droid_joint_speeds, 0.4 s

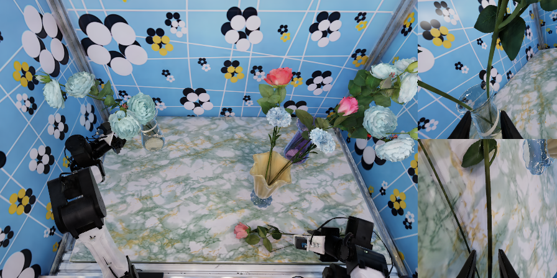R joints -20 28 15 -49 -26 -104, 160 -286 45, 54 27 -80, 84 -9 54, 26. L joints 26 111 63 62 69 10, 478 364 248, 73 -68 7, -61 -70 -38, 34. Camera -114 67 888, 64 0 -77, 1 -100 0

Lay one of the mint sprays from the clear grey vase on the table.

[-0.14, -0.03, 0.10, -0.19, -0.06, -0.13, 0.72, -0.05, 0.02, 0.06, -0.05, -0.05, 0.03, 0.63]
